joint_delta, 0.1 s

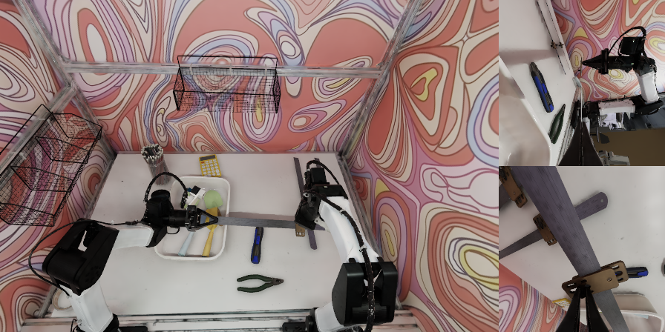R joints 1 89 73 -61 -5 117, 324 -286 151, 24 8 -97, -88 45 -17, 9. L joints -21 109 47 45 69 -61, 319 13 156, -2 -100 -10, -23 -9 97, 1. Camera -77 -74 910, 64 -4 -76, -3 -100 3

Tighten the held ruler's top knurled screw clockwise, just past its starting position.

R499496502499498495514 L501500500503498498499
